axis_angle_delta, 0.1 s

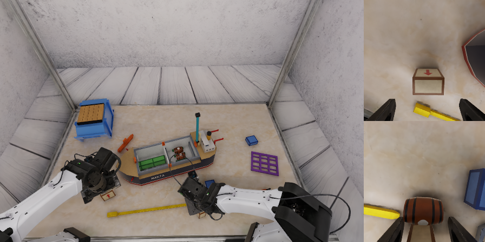R 171 -116 22, 35 9 -93, 30 -95 2, 60. L 202 254 91, 24 14 -96, 50 -87 -1, 80. Camera -136 -49 865, 66 -1 -75, -2 -100 -1

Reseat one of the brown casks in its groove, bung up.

right position: 1.7 0.8 1.3; rotation: 0.45 -0.86 -0.23 8.8; gripper: 6.2
left position: 0.0 0.0 0.0; gripper: 8.0
